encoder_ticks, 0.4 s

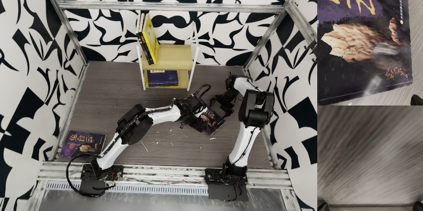R joints -6 127 94 -70 -11 40, 366 -316 14, -20 22 -96, -75 -67 0, 90. L joints -54 132 99 -24 22 -22, 257 -192 36, -4 -61 -79, -63 -60 49, 87. Camera -125 38 904, 50 0 -86, 3 -100 2
1982,3492,3120,1248,1926,2503,90,1433,3550,3179,1774,2302,1796,87

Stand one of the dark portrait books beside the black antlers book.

1992,3505,3107,1217,1913,2499,90,1428,3501,3071,2037,2175,1420,83
